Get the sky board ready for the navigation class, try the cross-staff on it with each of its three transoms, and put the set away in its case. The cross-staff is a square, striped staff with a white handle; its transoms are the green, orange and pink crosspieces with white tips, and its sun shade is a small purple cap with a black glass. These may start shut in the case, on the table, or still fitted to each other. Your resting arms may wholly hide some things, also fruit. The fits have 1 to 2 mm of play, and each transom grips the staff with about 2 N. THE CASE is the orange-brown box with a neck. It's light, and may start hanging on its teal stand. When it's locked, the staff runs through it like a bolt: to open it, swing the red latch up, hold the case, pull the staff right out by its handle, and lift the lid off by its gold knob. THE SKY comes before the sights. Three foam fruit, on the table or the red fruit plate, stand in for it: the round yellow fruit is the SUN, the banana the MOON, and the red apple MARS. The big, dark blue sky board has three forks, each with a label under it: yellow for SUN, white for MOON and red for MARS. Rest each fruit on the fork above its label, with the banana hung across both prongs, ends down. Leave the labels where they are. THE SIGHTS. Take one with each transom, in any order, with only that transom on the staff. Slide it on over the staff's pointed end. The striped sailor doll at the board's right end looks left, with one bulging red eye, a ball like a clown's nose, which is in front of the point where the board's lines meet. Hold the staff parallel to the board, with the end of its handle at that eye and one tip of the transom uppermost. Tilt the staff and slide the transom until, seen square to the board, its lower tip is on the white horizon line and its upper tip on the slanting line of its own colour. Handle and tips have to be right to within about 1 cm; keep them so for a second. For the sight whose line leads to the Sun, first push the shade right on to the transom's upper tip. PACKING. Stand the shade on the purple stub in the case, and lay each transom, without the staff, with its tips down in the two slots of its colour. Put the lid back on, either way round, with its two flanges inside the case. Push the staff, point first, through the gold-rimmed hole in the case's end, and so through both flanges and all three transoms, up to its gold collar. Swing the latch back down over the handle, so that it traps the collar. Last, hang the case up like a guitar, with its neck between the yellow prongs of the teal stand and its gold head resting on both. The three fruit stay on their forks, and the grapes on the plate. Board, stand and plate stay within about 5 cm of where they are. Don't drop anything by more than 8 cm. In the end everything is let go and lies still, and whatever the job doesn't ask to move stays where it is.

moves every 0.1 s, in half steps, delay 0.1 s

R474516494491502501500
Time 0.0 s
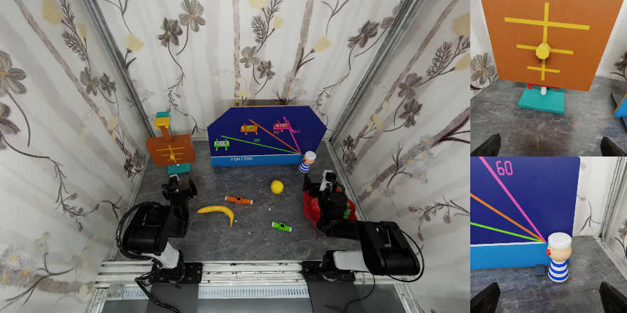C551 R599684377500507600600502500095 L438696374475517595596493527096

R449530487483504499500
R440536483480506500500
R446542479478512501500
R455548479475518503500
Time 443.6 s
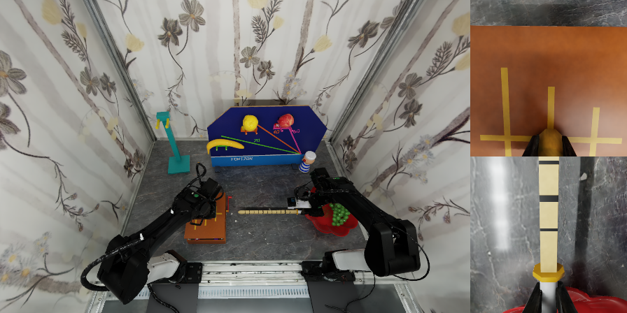C551 R580705338475597500497499600013 L473701336500597526600500502022

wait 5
L500504500
L500510500
L500512500
L500514500
L500516500
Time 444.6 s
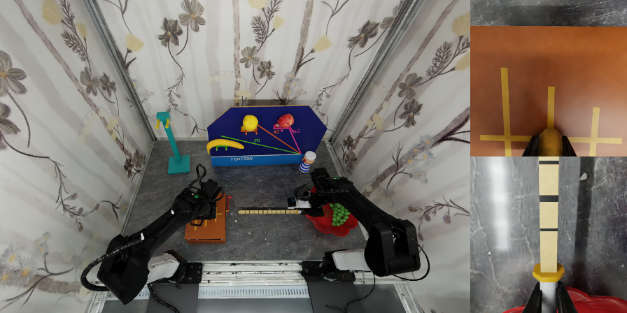C551 R580705338475597500497499600013 L473703336500597526600499502022

L498516499
L498516499
L498518499
L500516500
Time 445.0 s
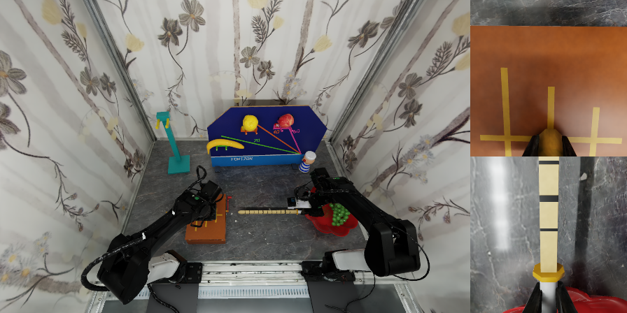C551 R580705338475597500497499600013 L473705336501596527600499502022

L499518502
L499520502
L499518502
L499520502
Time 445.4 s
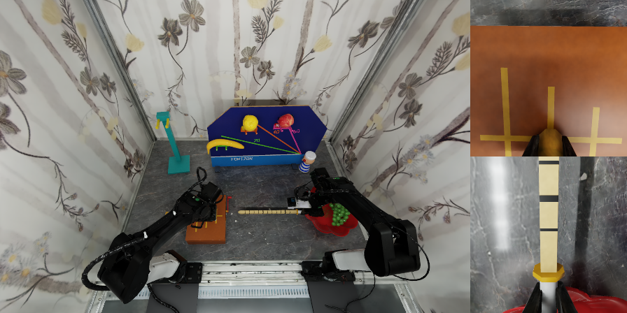C551 R580705338475597500497499600013 L473707336501596526600499502022

L499520502
L499518502
L500518504
L500520504
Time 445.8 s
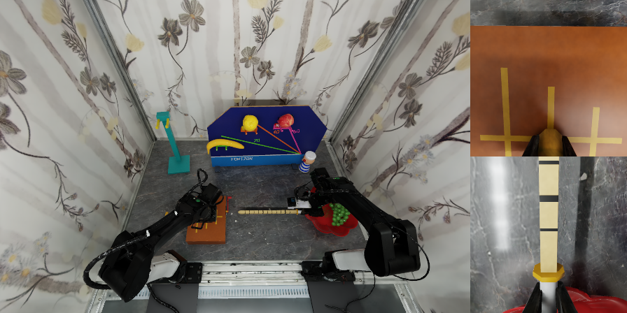C551 R580705338475597500497499600013 L473709336501596526600499502022

L501518503
L499514502
L499510502
L499510502
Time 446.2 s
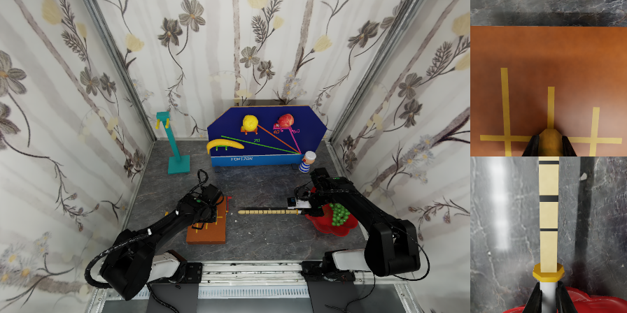C551 R580705338475597500497499600013 L473710336501597526600499502022

L499510502
L499510502
L499510502
L499510502
L499510502
R483524499 L499508502499500502522
R466548499 L499506502499500502522
R466550499 L499506502499500502519
R474564504 L499498502
R481574514503508499490 L499494502
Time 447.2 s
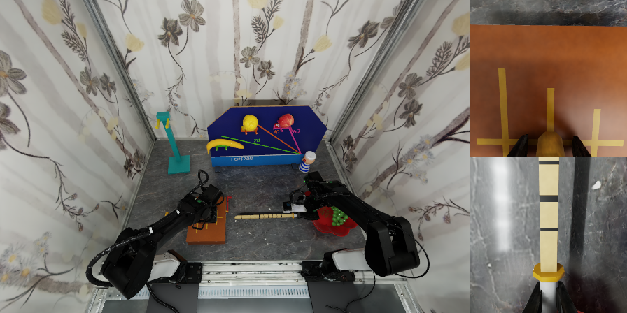C551 R576710336475597498495501600013 L473712336501597526600499502042

R483576515503506499490 L499494502
R488550514504506500490 L501466492
R493522521508504501490 L503436482
R496506520508504501490 L503432482
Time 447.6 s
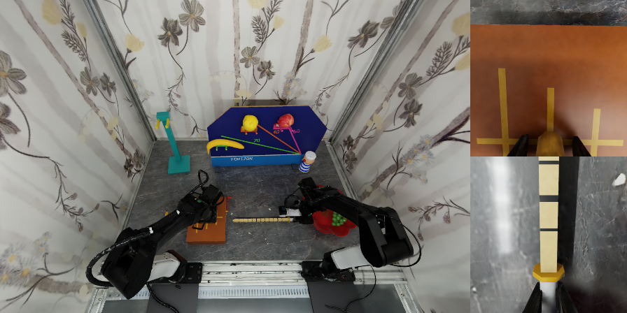C551 R573720336476597498497501600013 L473710335500597525600500501042

R497504512 L526426480
R500504506 L541436474
R500504504 L545446471498496506500
R499504502 L552464474498492506500
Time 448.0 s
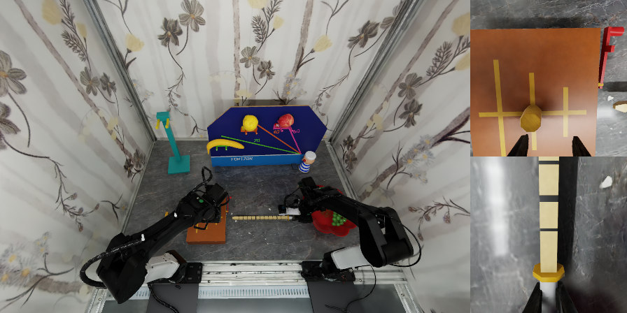C551 R573720337475597500498499600013 L481700333504596527600497498042

R500504500 L551480476497490507500
R501504498 L553490477497490507500
R501504498 L534488486500490506500
R501504498 L525492493502490505500
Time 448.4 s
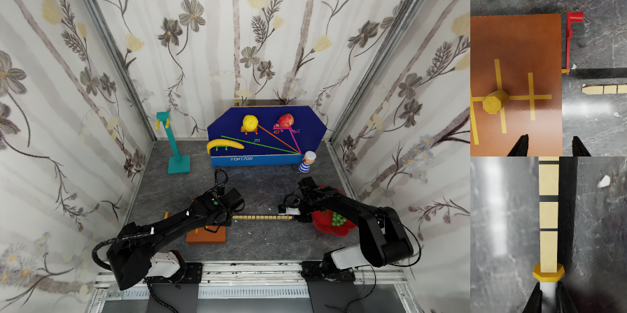C551 R573720338475597501498499600013 L490700329502597525600499498042

L519496495505490504500
L523502497503494503500
L522500499503494503500
L521496502504494502500
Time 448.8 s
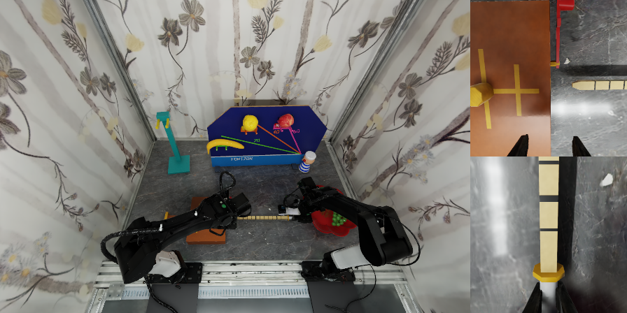C551 R573721337476597500498499600013 L494702327500597524600501500042

L520494504506496500500
L520492504506496500500
L517492505506498500500
L517492505
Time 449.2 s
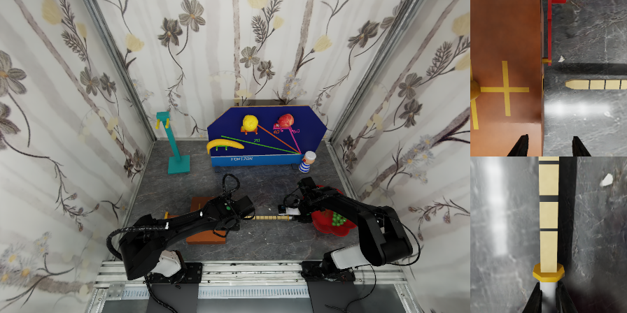C551 R573721337476597500498499600013 L497704326499597525600501501042

L516490504
L511488505
L506486507
L503484508
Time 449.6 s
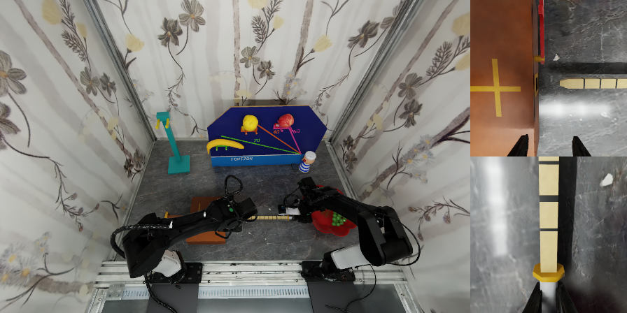C551 R573721337476597500498499600013 L499705326500597525600500501042

L503484508
L501484507
L501484507
L500488504
